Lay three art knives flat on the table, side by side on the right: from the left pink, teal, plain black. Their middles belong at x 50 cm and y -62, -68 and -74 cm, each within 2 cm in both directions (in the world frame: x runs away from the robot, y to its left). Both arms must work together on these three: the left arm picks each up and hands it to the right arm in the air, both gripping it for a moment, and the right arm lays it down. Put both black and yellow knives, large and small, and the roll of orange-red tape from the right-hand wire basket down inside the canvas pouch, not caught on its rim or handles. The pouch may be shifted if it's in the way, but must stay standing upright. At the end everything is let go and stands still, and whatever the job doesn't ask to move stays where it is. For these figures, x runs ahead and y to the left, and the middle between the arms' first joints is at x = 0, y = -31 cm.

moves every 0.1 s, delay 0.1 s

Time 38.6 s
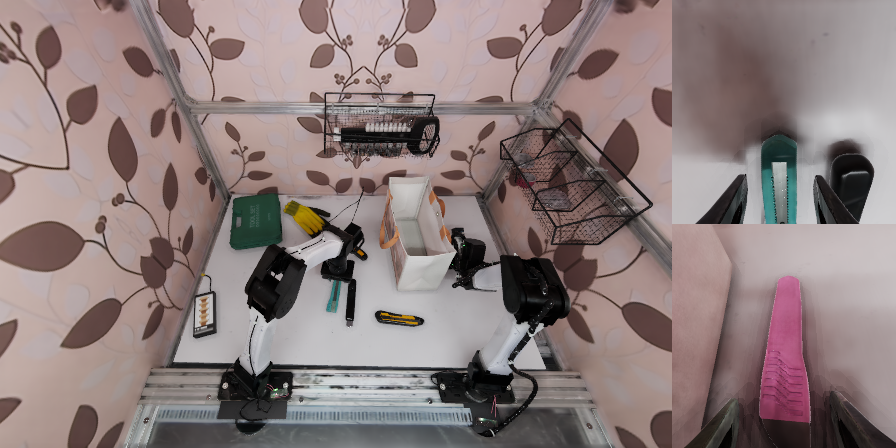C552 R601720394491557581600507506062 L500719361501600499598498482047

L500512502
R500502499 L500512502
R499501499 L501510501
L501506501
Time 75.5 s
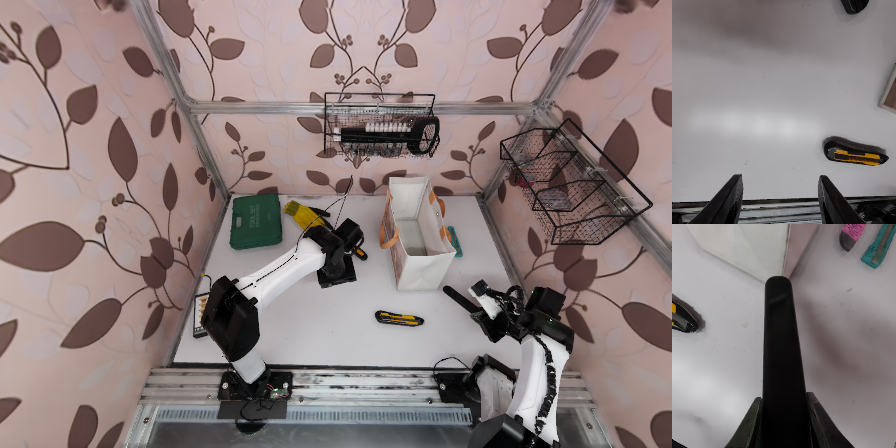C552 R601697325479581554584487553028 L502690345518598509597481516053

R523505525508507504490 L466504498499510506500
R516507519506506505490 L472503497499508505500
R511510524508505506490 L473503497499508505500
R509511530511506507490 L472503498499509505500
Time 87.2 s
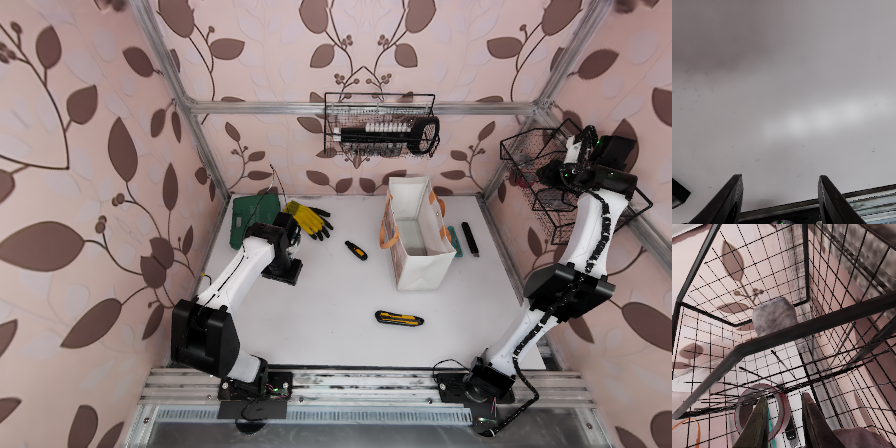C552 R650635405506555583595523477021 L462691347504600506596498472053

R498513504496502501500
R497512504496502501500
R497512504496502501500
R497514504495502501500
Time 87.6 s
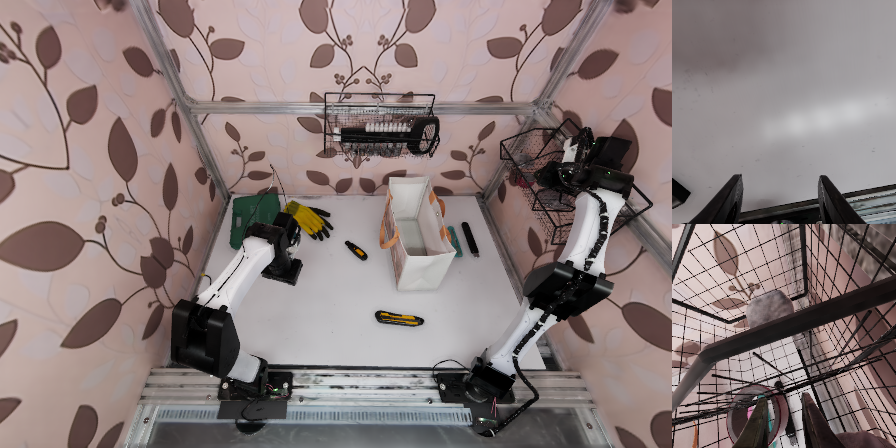C552 R650637405507558581594523476021 L462691347504600506596498472053

R498515505495502501500
R498511503496502501500
R498508502497502500500
R498508501497502501500
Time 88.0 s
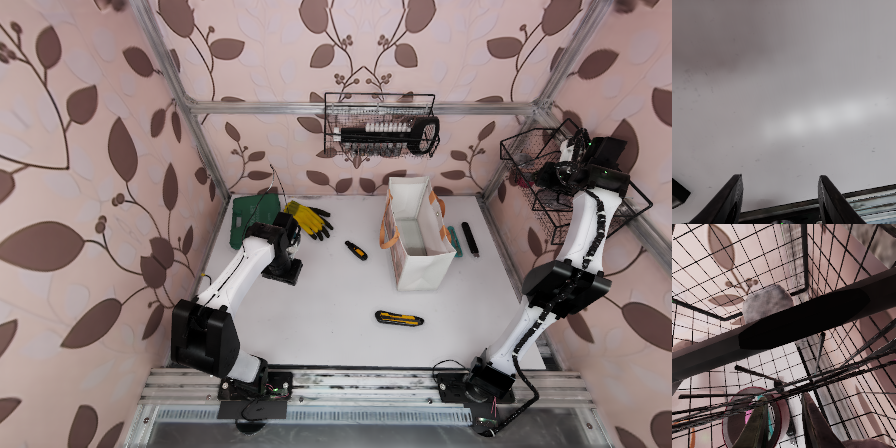C552 R650639406506559580594523475021 L462691347504600506596498472053

R498508501497502501500
R498508501497501501500
R498507501497502501500
R498507501497501501500
R498507501
R499507500
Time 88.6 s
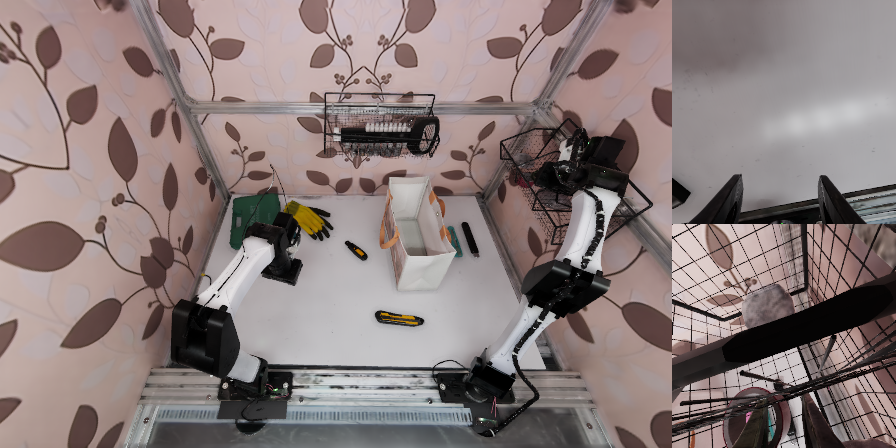C552 R650640407507560580594523474021 L462691347504600506596498472053

R499506500
R499506500
R499506500
R499506500
R499506500
R499506499
R499506499
R500506500
R499505499
R500505499
R500505499
R500505500
R500505500499500500479
R500505499499500500479
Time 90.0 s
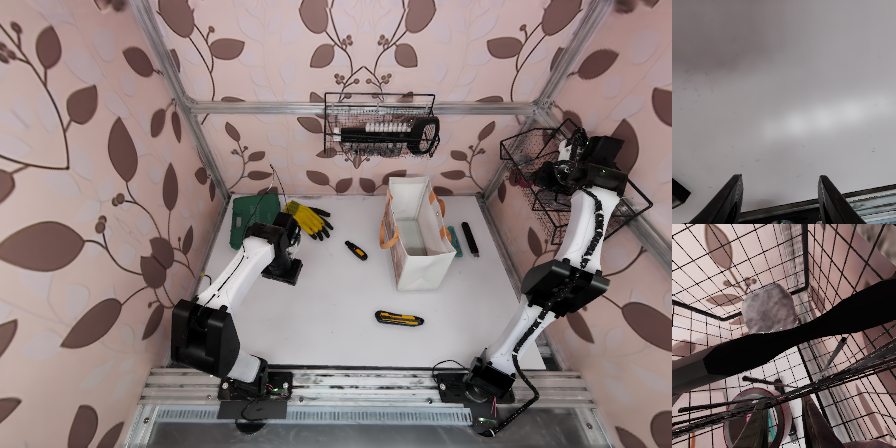C552 R649640407507560580594523475016 L462691347504600506596498472053

R503506498498501500491
R503506497498501500491
R503506497497502500491
R503506497497501500491
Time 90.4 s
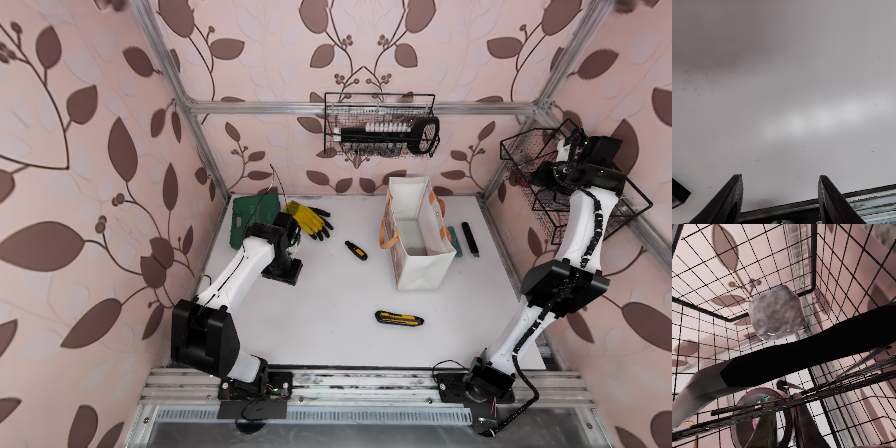C552 R649639407506559580594523476010 L462691347504600506596498472053

R503506497497501500491
R503497494500501500491
R504488492503501500491
R503477490506501498491
R502467488508501496491
R498454486511499493491
R497441484515498489491
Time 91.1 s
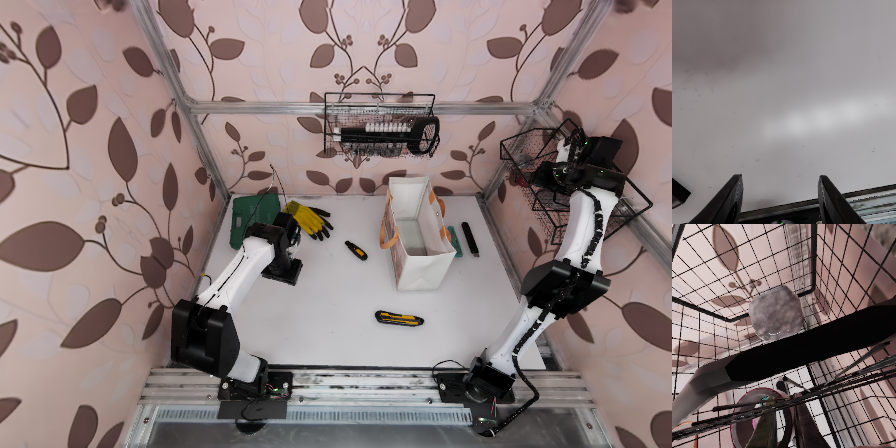C552 R649639407506559581594523476010 L462691347504600506596498472053

R491426481518497485491
R492427483519497486491
R495429486519498487491
R493423486521498485491
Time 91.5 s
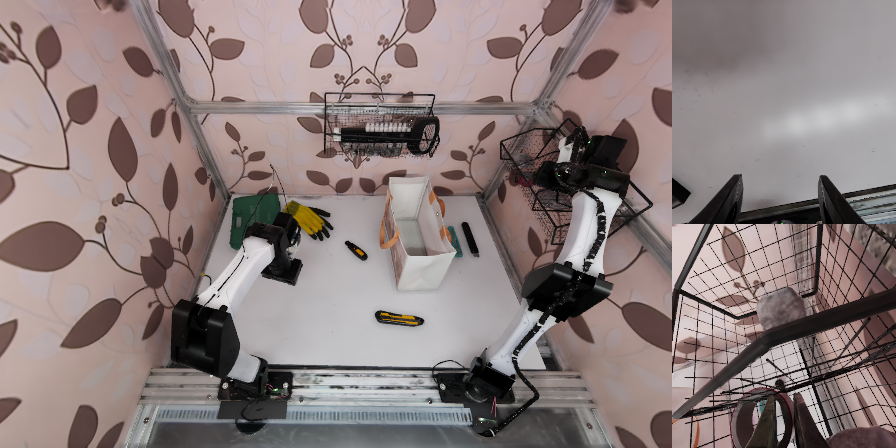C552 R647636405507557582595520478010 L462691347504600506596498472053

R494429490520498486492
R481431489520498486491
R468432487519499487492
R471434488519499488492
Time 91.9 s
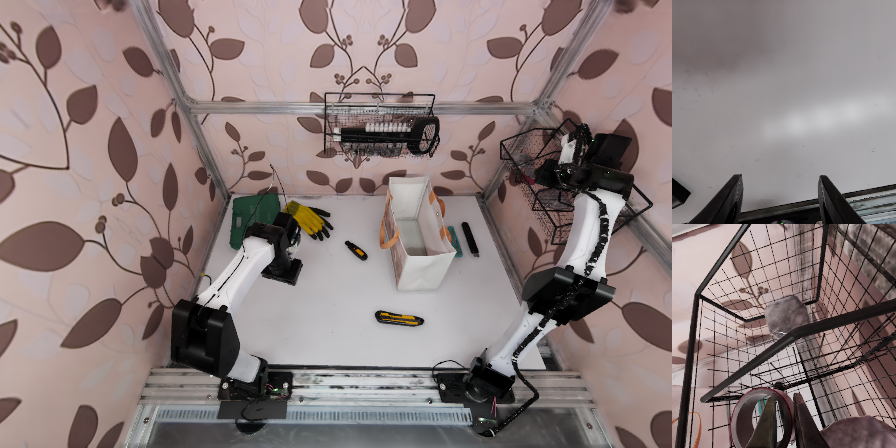C552 R645633403508556583596517480010 L462691347504600506596498472053

R483431490520500489492
R480433490521499491492
R478437491519499492492
R465440489518497493492
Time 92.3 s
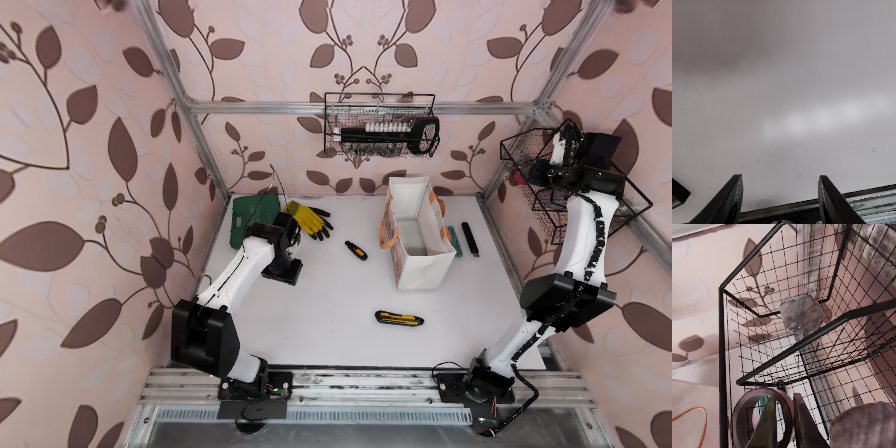C552 R640630402513554583597511478010 L462691347504600506596498472053

R450443487516495495492
R451443488517493496492
R452444489516490499492
R452445491516486501492
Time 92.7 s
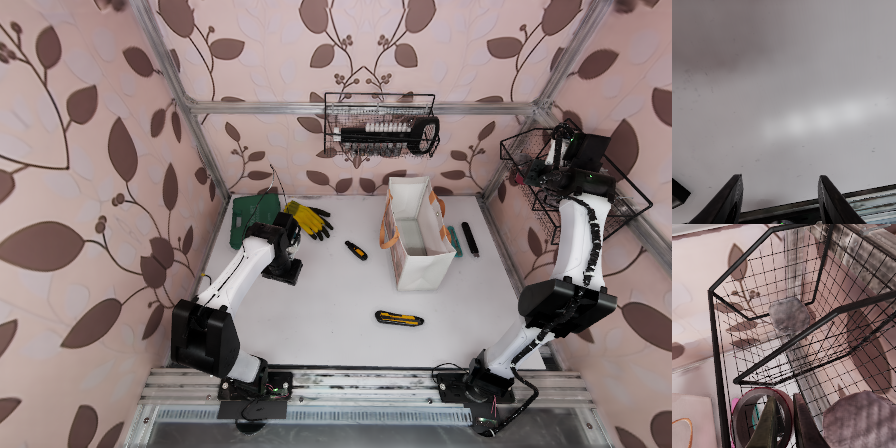C552 R640629400525553581595503469009 L462691347504600506596498472053

R452446492516484503492
R452446492516484503492
R452446492516484503492
R452446492516484503492
R452446492516483503492
R452446492516483503492
R451446492516483503492
R452446492516483503492
R452446492516483503492
R452446492516483503492
R500500500500500500492
hold
R498498500
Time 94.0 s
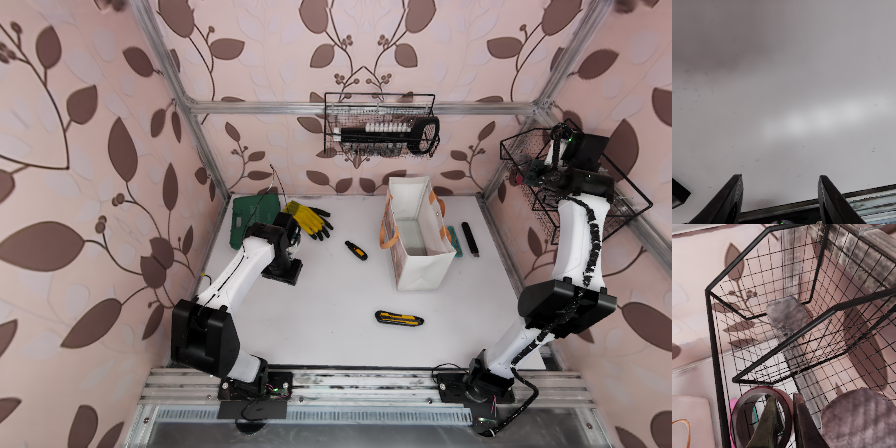C552 R640630400525554580595503468009 L462691347504600506596498472053

R496489501504499500492
R496489501504499500492
R498481500506498499492
R501472500508497499492
R502461498511495499492
R503449497515494498492
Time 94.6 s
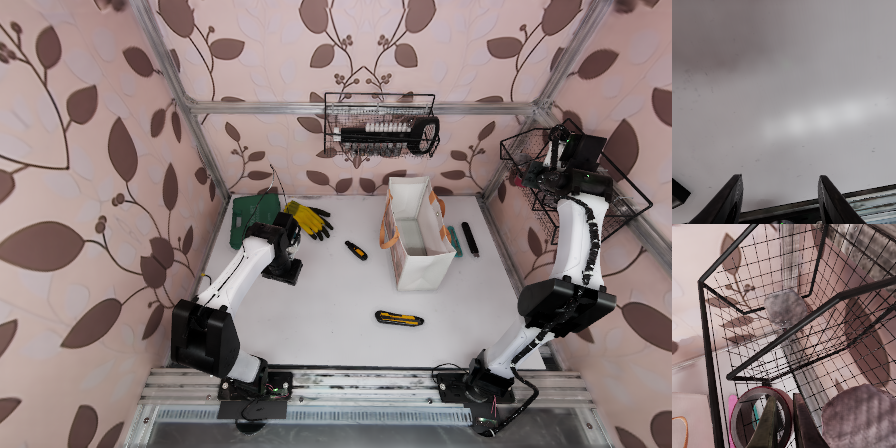C552 R640632400525555579595503468009 L462691347504600506596498472053

R499437495520492497492
R497426493525492495492
R489420491527492494492
R489423491526494493492
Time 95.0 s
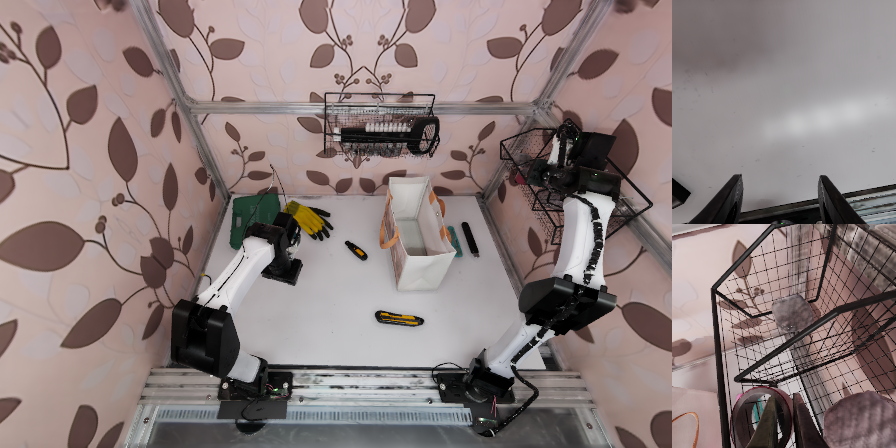C552 R640629401518554582596508473009 L462691347504600506596498472053

R490428489523495493492
R485423486525494493492
R486430487523494494492
R472434486521493494492
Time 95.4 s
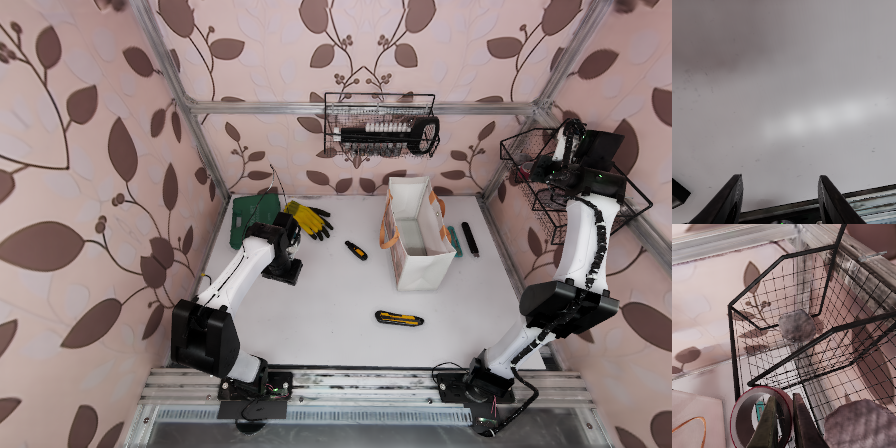C552 R639624400517547586597508476009 L462691347504600506596498472053

R459438485518492494492
R461441486517493495492
R456443487517491496493
R443448487515487498493
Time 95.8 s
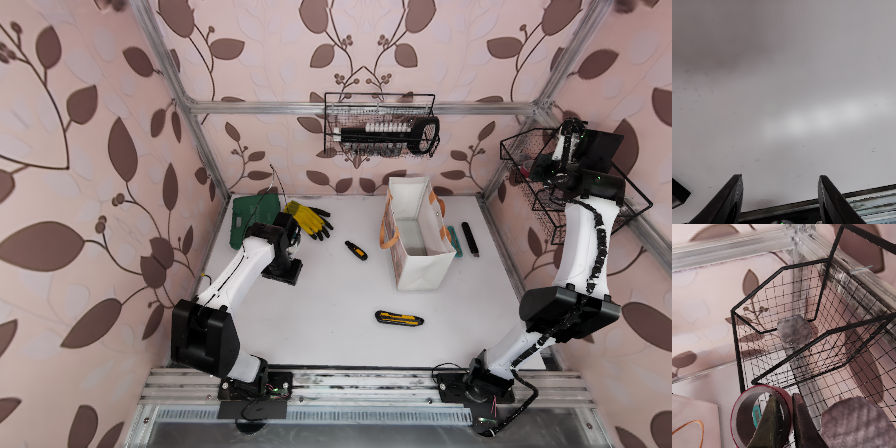C552 R638621399523545586596504473008 L462691347504600506596498472053

R444449488515486500493
R446450489514484501493
R447452490514482503493
R457456485512488501493
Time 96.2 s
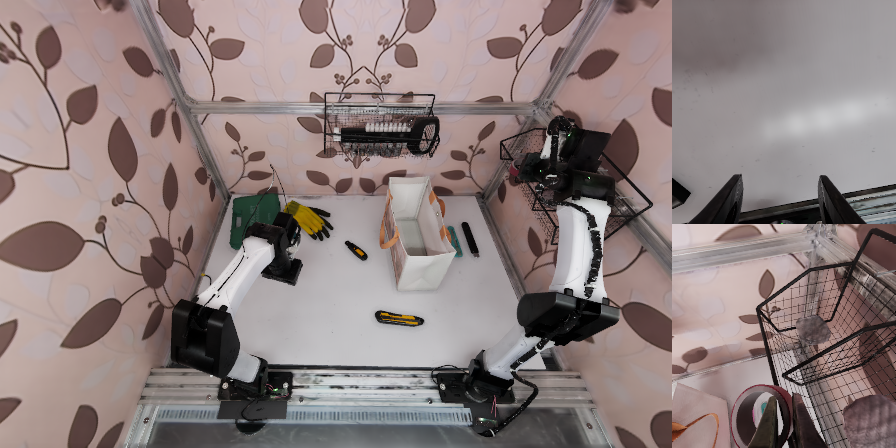C552 R624620400512545588599505484008 L462691347504600506596498472053

R471457483512495499493
R466461480510495498493
R460464478508495498493
R463468478506496498493
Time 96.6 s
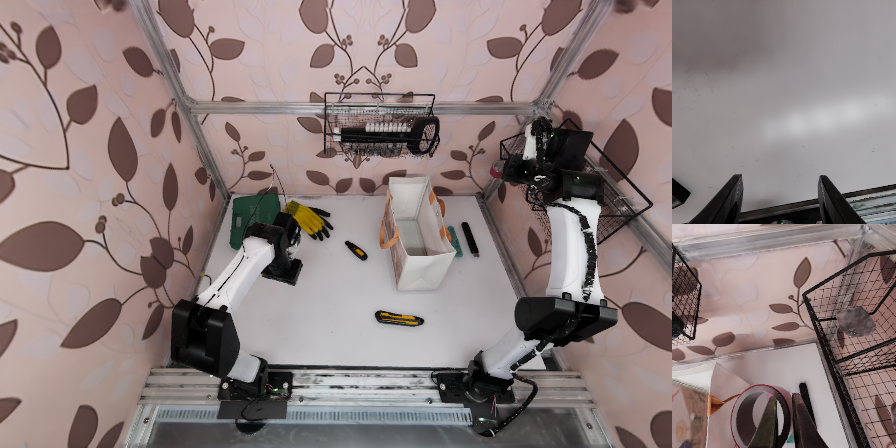C552 R613621398504549587600506492008 L462691347504600506596498472053

R466474478504497498493
R469480478502498498493
R469482477501498498493
R481476480504500499493
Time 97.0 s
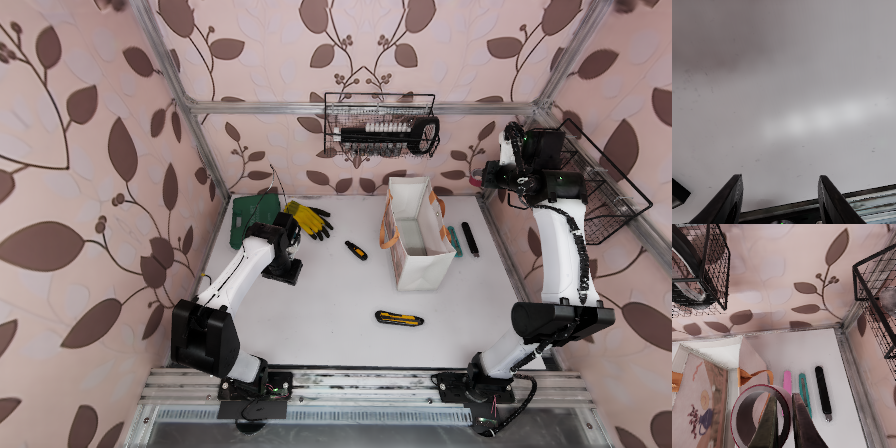C552 R599627395498558581600504499008 L462691347504600506596498472053

R482477480504500499493
R481479481503499500493
R474483481501498500493
R480479485503498500493
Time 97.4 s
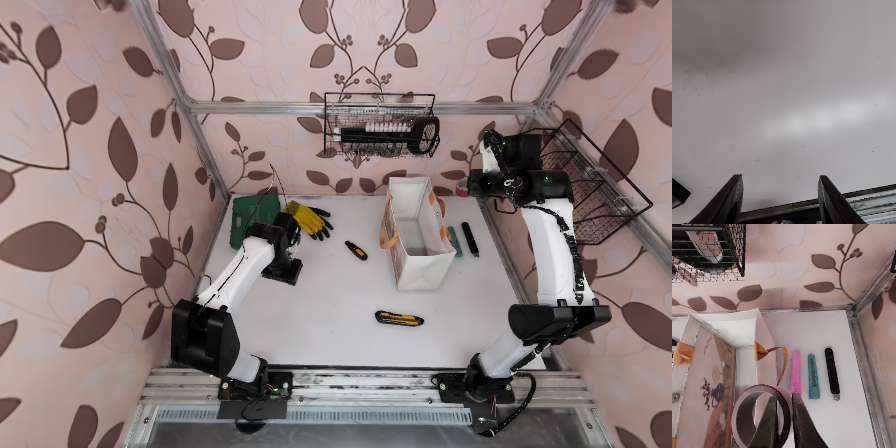C552 R592632391496566575600503503008 L462691347504600506596498472053

R481482488503499501493
R479487491501499501493
R472493491499498501493
R478489494501499501493
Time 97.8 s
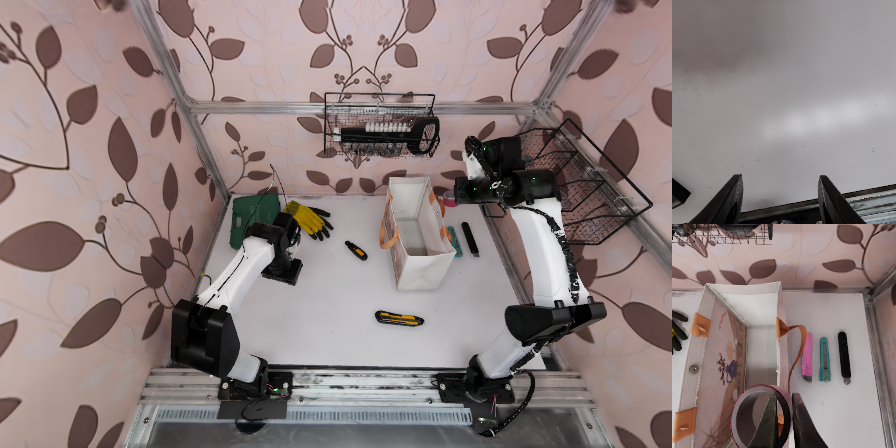C552 R582636386493574567600503508008 L462691347504600506596498472053

R480489493501499502493
R481488493501500502493
R478488494501499503493
R479489495501499503493
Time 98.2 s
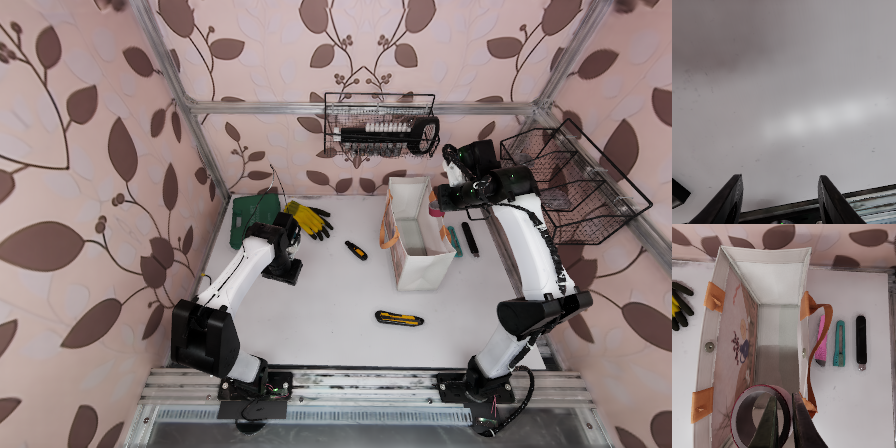C552 R573642383490581557599503513008 L462691347504600506596498472053

R489484499504501503493
R492482500506501503493
R493479501507501503493
R491479502507501503493
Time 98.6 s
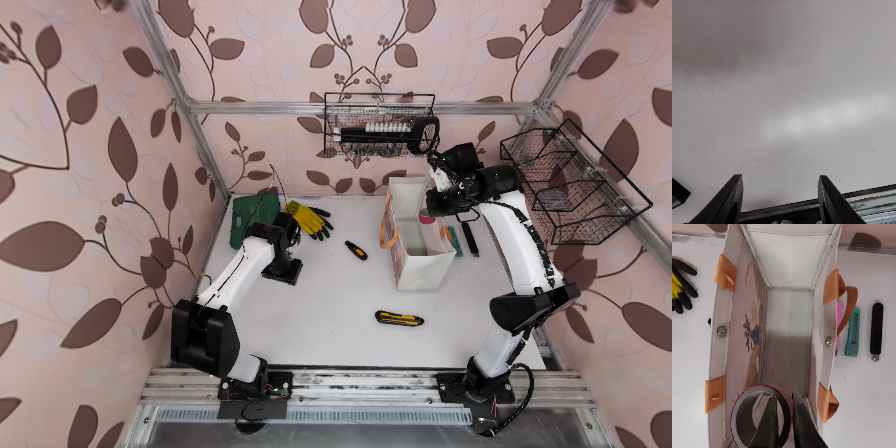C552 R567647380489586550599503515008 L462691347504600506596498472053

R492479503507501503493
R493480504507501504493
R495479504508501504493
R495478504508501504493
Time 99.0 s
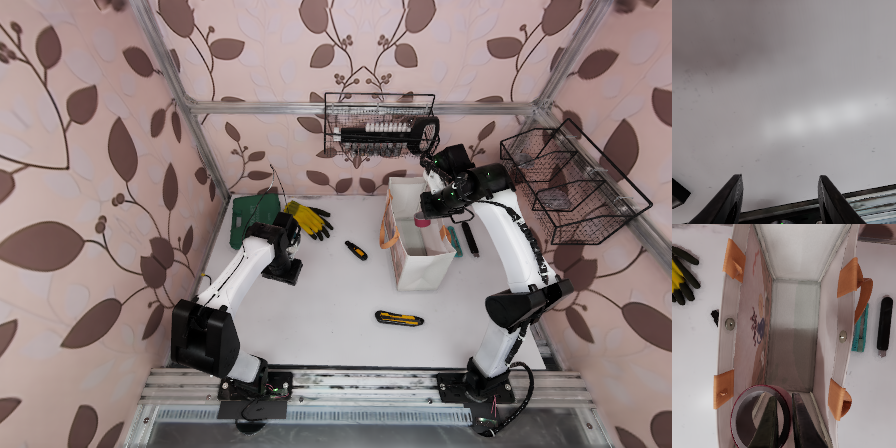C552 R564649379489588546599504516008 L462691347504600506596498472053

R493478504509501504493
R494477505509501504493
R497477506509501504493
R500476507510502504493
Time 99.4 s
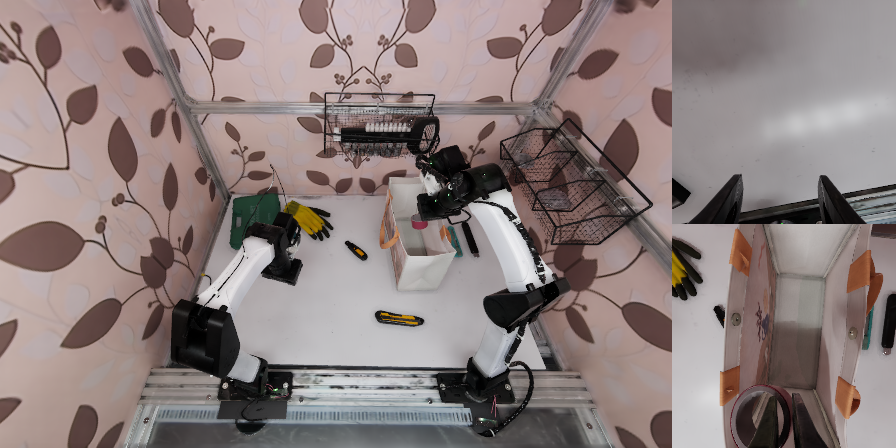C552 R562650378489589544598504517008 L462691347504600506596498472053

R501475508510502504493
R501474508511502505493
R501474508511502504493
R501476507510502504493
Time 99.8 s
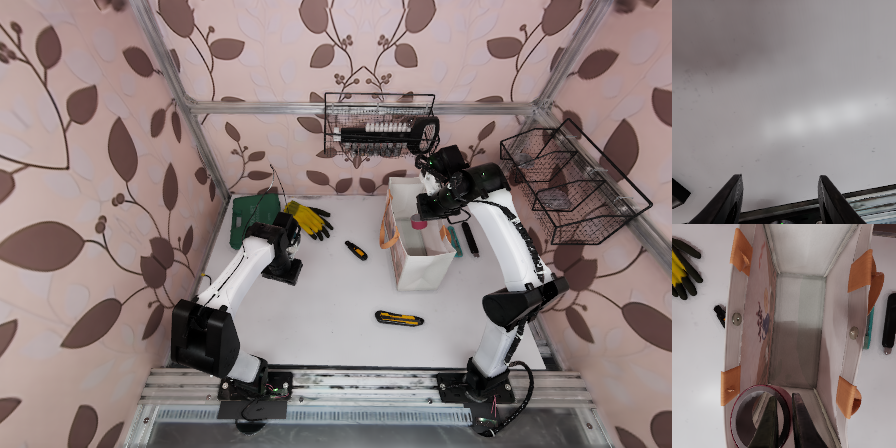C552 R562649378489589544598504517008 L462691347504600506596498472053

R501479505509501504493
R502484503507501502493
R501489500504500501493
R501494499
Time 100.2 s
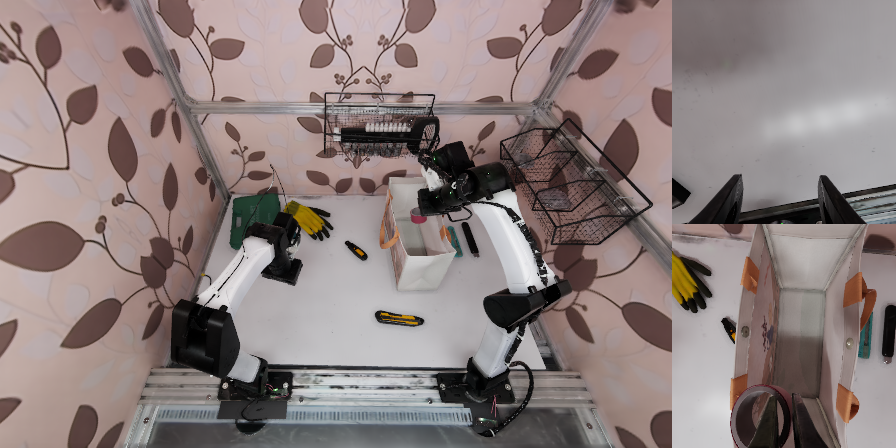C552 R562645380486585551598506517008 L462691347504600506596498472053

R501498499
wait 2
R499515503496501498493
R498530507491503497493
R498544509487503496493
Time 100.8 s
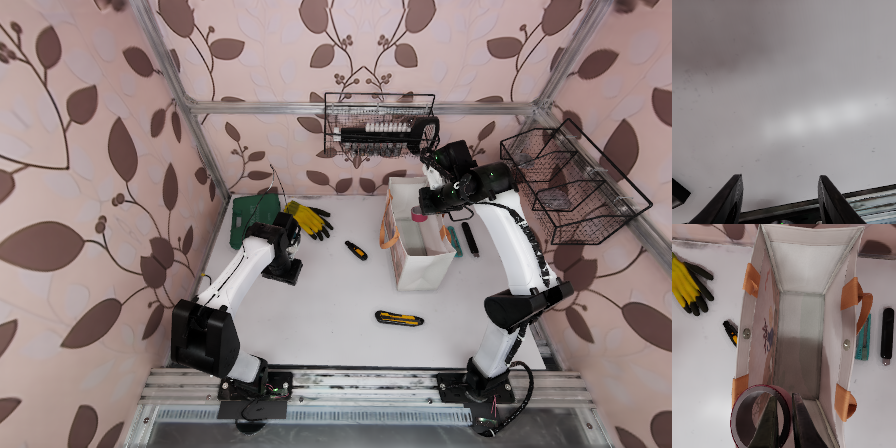C552 R562644380486584552598506516008 L462691347504600506596498472053

R498557511484503495493
R498556510484502495493
R498556509484502495493
R499554508485501495493
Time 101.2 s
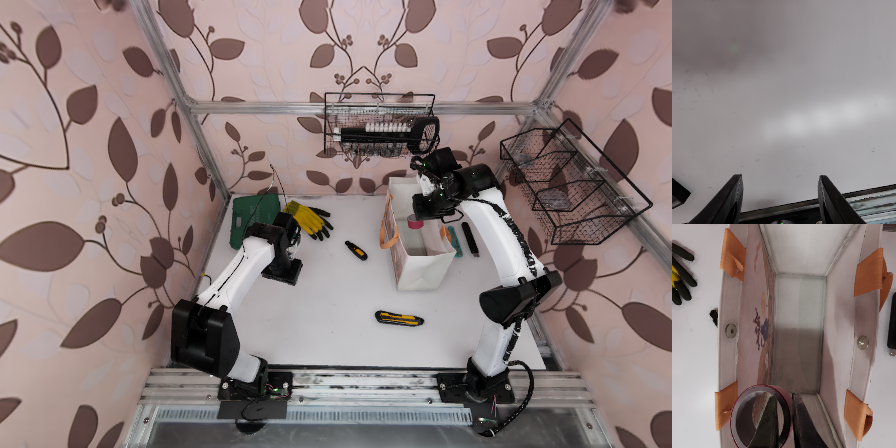C552 R561657382491591541599504514008 L462691347504600506596498472053

R500550506486501495493
R501555505484501495493
R502557505483501495493
R503553503484501495493
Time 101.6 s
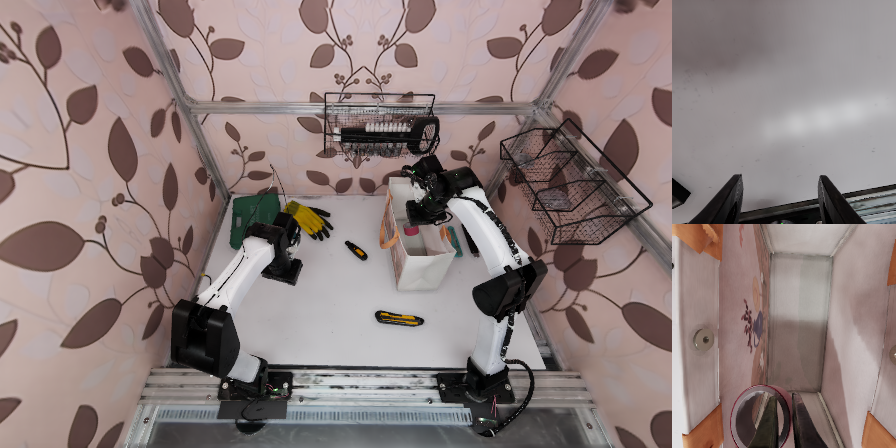C552 R561666384494594532599501513008 L462691347504600506596498472053

R503556500484501495493
R503558497484500496493
R503551497485500497493
R504553496485500498493
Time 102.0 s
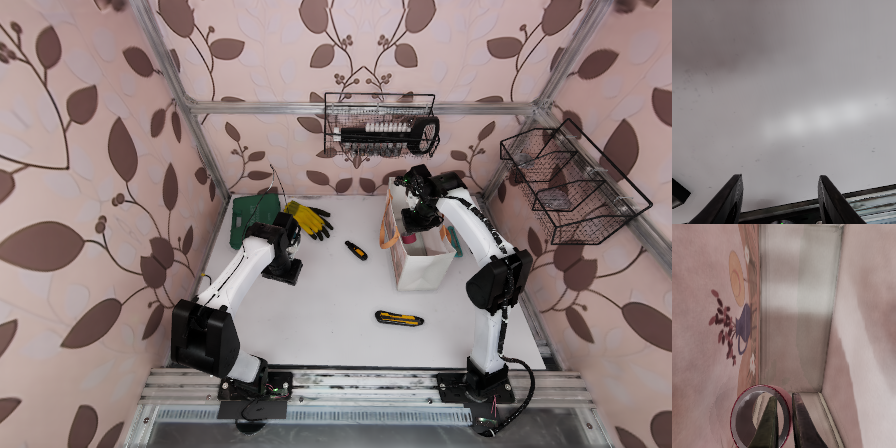C552 R562680384499598520599498512008 L462691347504600506596498472053

R503556494485501499493
R503550492487500499493
R502553491486500500493
R502555491486500500493
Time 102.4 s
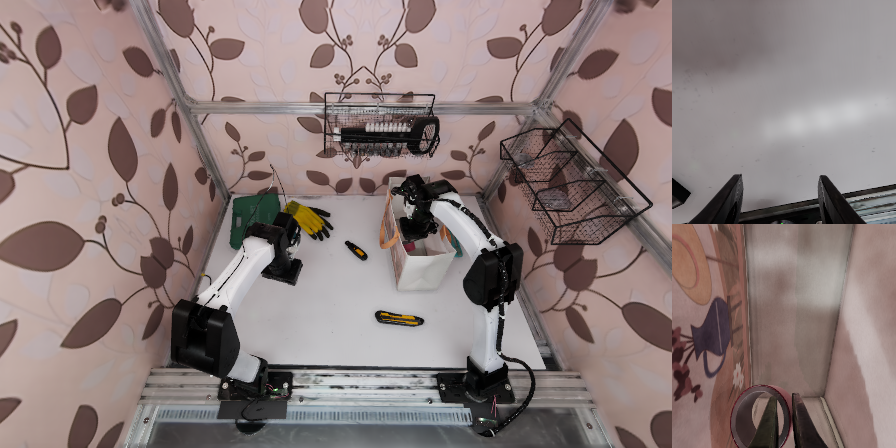C552 R563690384501599513599497511008 L462691347504600506596498472053

R502548490487500500493
R502548489487499500493
R501545489487499501493
R501543489488499501493
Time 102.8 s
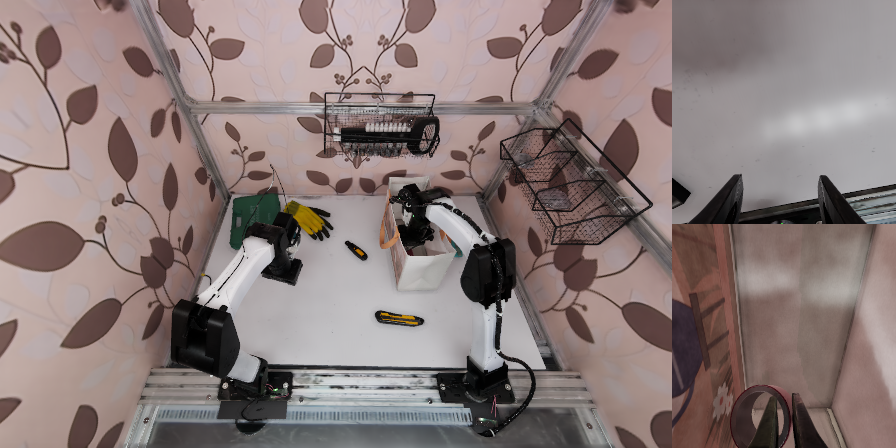C552 R563700383501600507599498511008 L462691347504600506596498472053

R502542488487499501493
R502534488489499500493
R502525488490499500493
R501520488491499500516
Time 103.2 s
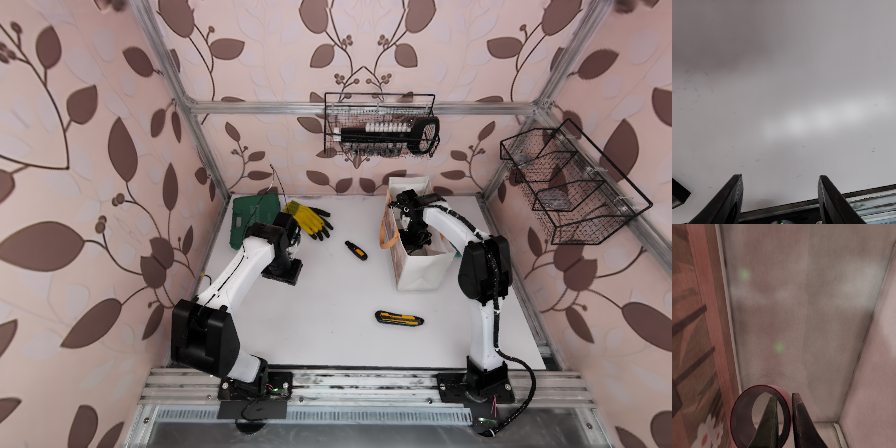C552 R563707383501600504599499510008 L462691347504600506596498472053

R501518488491499500516
R502518488491499500513
R502518487491499500500
R502516488491499500500
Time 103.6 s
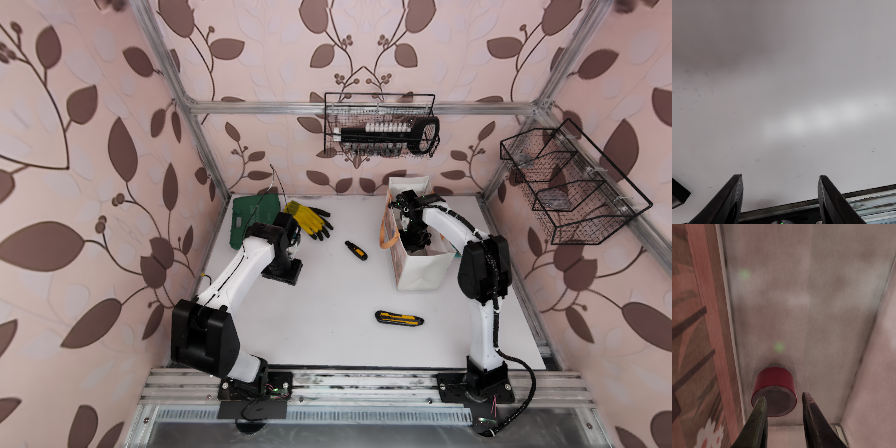C552 R563708383500600503599500511022 L462691347504600506596498472053

R502511489493499499500
R501505493496499500500
R501500496
R500486500502500500500
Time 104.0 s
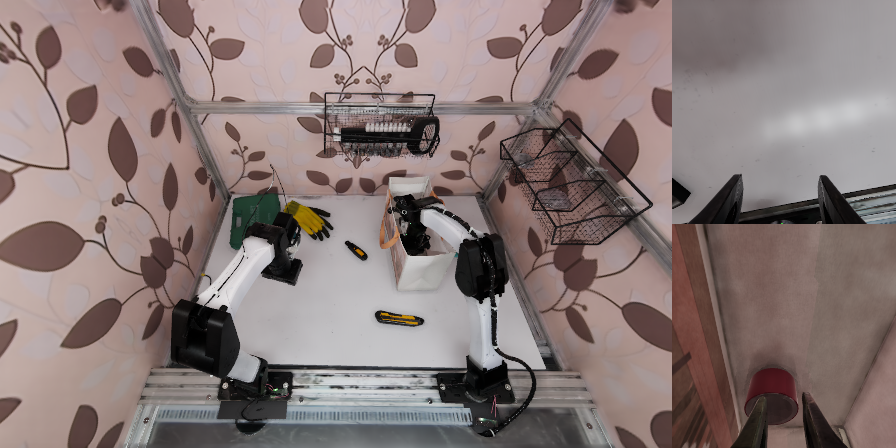C552 R564712381500600496599500512022 L462691347504600506596498472053

R499474503505500500500
R497454508510500500500
R495435514515500500500
R494419516519500500500
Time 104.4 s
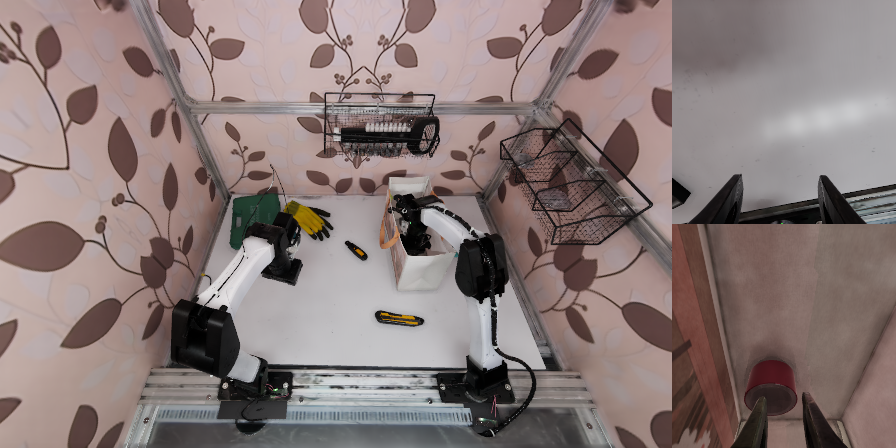C552 R564709380500600496599500512022 L462691347504600506596498472053

R496411513521500500500
R496410506522500501500
R497412499522501502500
R498413496523501504500
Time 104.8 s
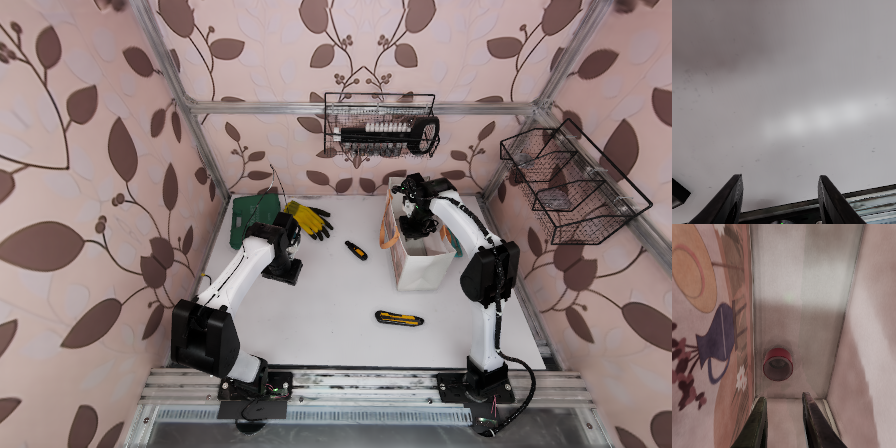C552 R562687385498599513599501513022 L462691347504600506596498472053

R498411495525502505500
R498410493526501506500
R497409491528501507500
R498426480523496505500
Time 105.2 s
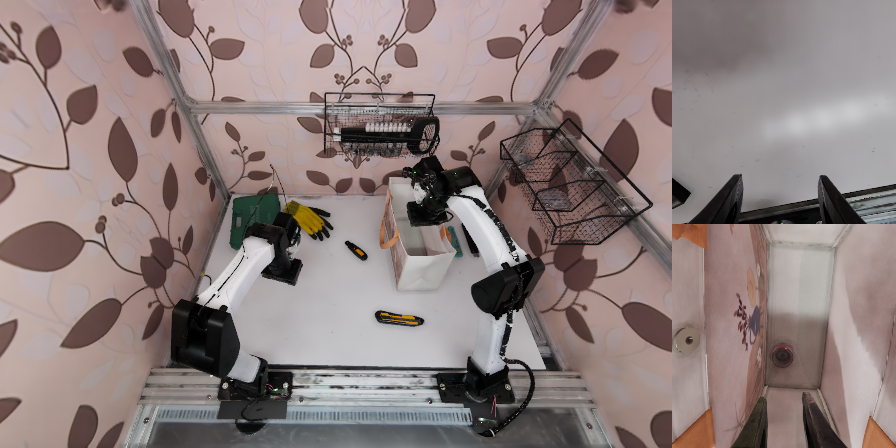C552 R561661382492593535599504514022 L462691347504600506596498472053

R499443470519493502500
R499456465515490500500
R498471463511487497500
R497481463509485496500
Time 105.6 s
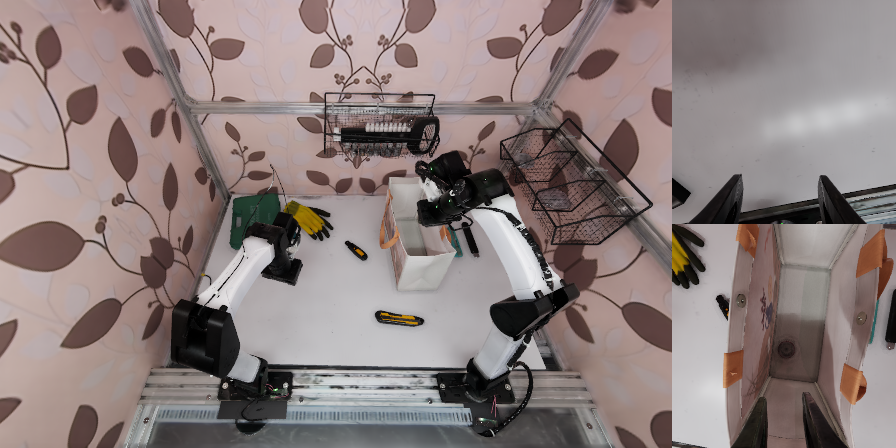C552 R562650372487589543598504522022 L462691347504600506596498472053

R498489462507484495500
R498492461507483495500
R498492461507483496500
R498493462507483496500
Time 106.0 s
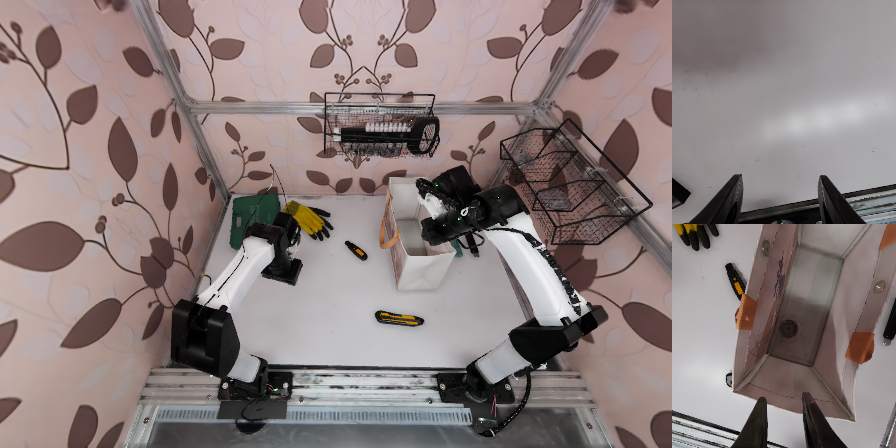C552 R561651356485591539592498540022 L462691347504600506596498472053

R497498464506483496500
R497504464505483495500
R497507467504484495500
R497512472503485495509
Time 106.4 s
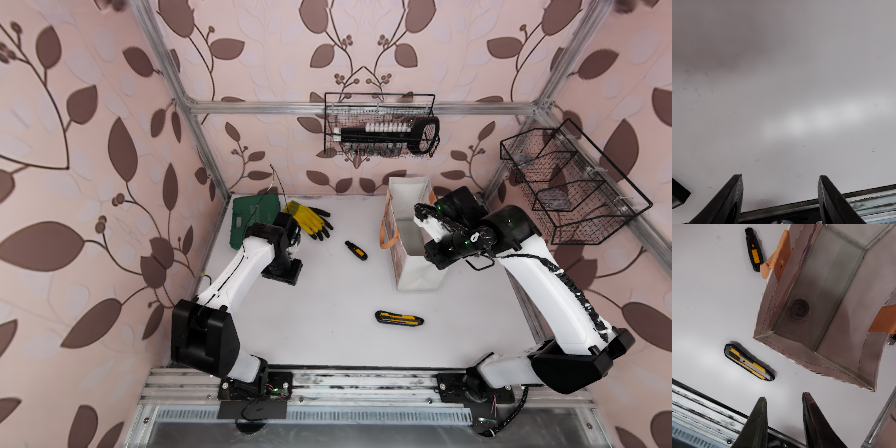C552 R561654344483592536584494554022 L462691347504600506596498472053

R497517475503485495509
R497520478503486494505
R494523484503486495508
R493525490503486496508
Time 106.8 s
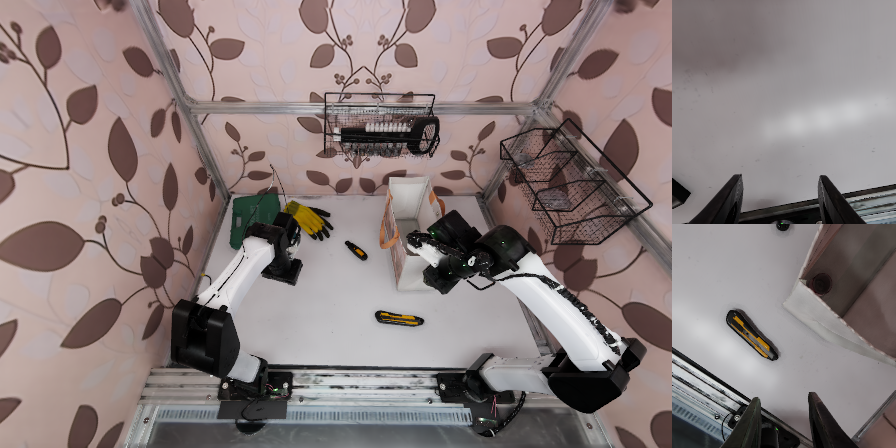C552 R561663333486595527573492568033 L462691347504600506596498472053

R492529493503486496505
R492517499505490499500
R490517501505488499505
R490520502504486499500
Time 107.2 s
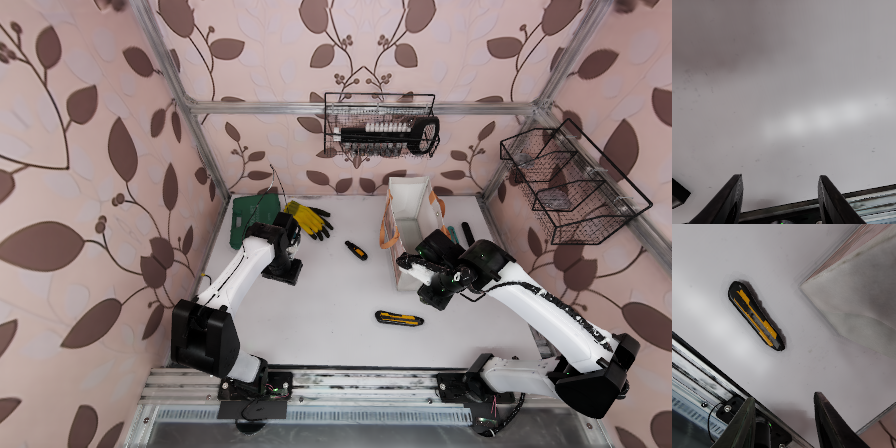C552 R560675328490598519563491577040 L462691347504600506596498472053

R491521500503486499500
R490524501501483498500
R488526504500481497500
R487530505498477496500
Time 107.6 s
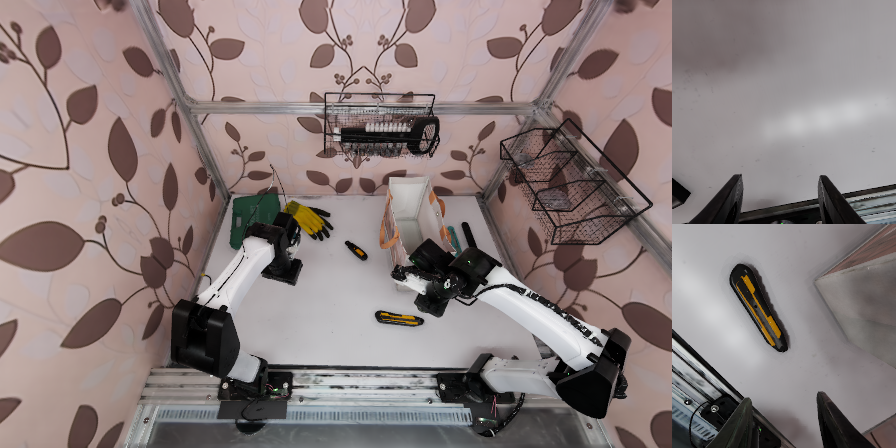C552 R560685326494599514549491586043 L462691347504600506596498472053

R487531505496475496500
R488529507496475497508
R488527507497477499508
R490523507498481500500
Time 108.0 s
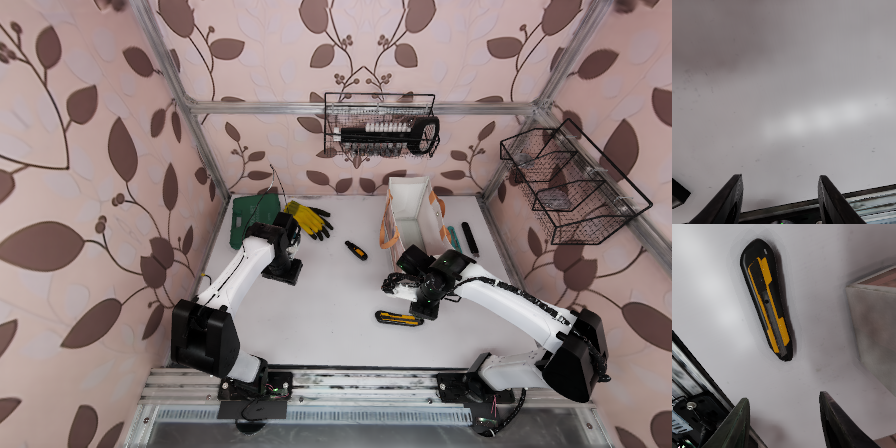C552 R558695327500600505530495595049 L462691347504600506596498472053

R491519506500486501518
R491515506502490502518
R492512506502494502509
R493510506502495503500
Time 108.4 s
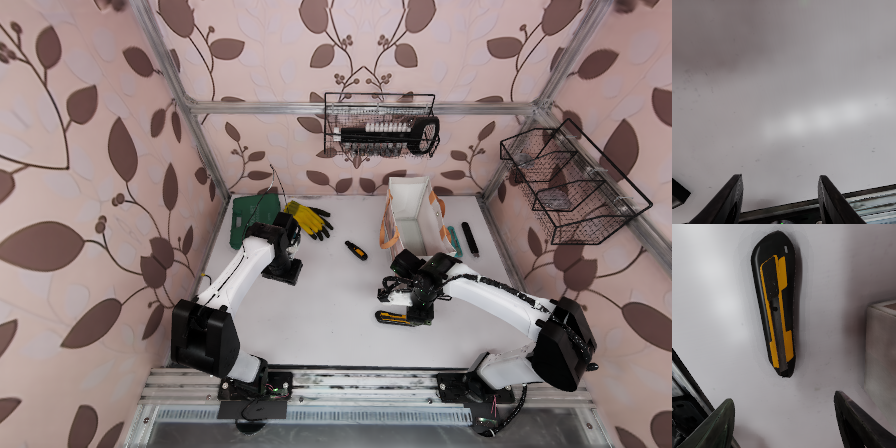C552 R557702327502600502517498599068 L462691347504600506596498472053

R493509506502497503500
R494508505502497502500
R494508505502498502500
R494508504502498502500
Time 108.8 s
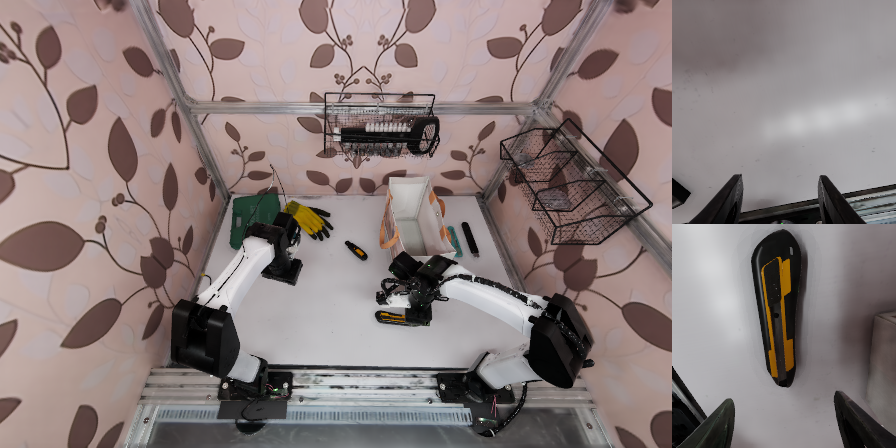C552 R557706328502600501513499599068 L462691347504600506596498472053

R495506504502498502500
R495502504502499502500
R495500504502499502500
R495499504502500502500
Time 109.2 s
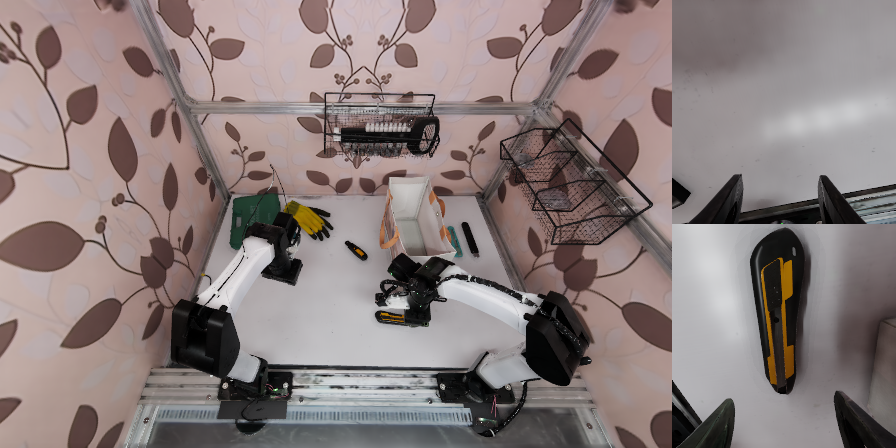C552 R556707328502600501512499599068 L462691347504600506596498472053

R495499503502500502500
R496499503
R496499503
R497499502
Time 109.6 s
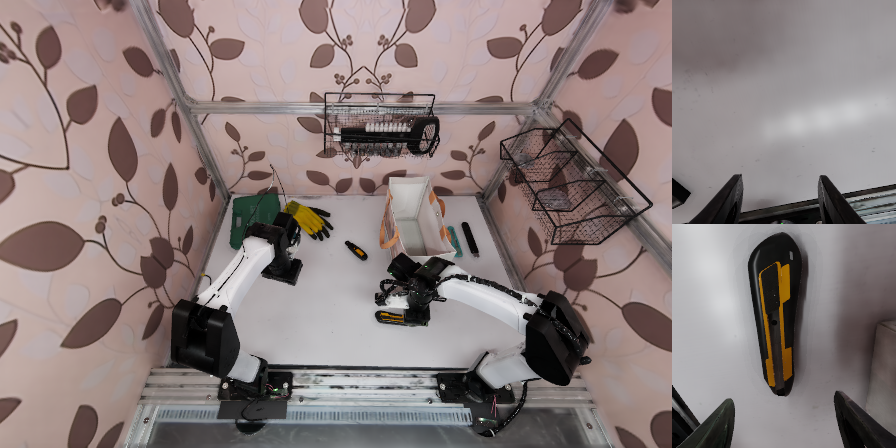C552 R556708328501600502512498599068 L462691347504600506596498472053

R498499501
hold
hold
hold
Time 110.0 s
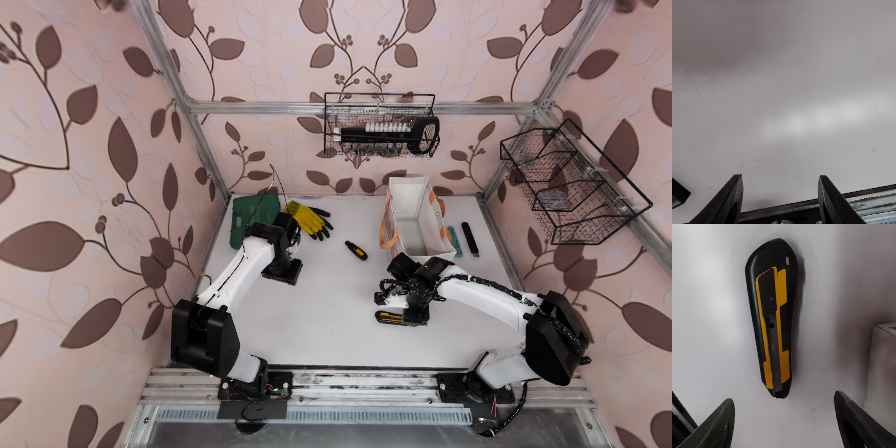C552 R556708329501600503512497599068 L462691347504600506596498472053

R498501499500500501495
R497504499500500501495
R496507499
R496509499
R495510498
